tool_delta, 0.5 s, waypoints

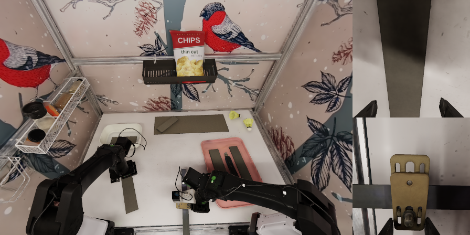R 69 751 174, -27 96 -6, 0 7 100, 32. L -255 756 298, -2 100 0, 93 2 38, 67. Camera 811, -1 73 68, 100 1 0

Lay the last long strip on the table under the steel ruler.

R501498500502504498486 L518494537498510501501
